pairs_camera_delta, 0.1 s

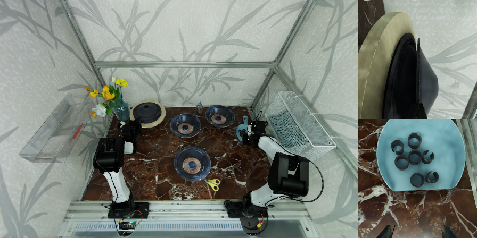R 448 139 935, 22 18 96, 97 6 -23, 55. L -272 2 982, 5 -69 73, 0 -73 -69, 2. Camera 890, 0 -64 -77

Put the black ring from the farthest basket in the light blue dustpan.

R: position x=+0 y=+0 z=+0 rotation rx=-0.1 ry=+0.0 rz=+0.0 grip=+1 | L: grip=+16
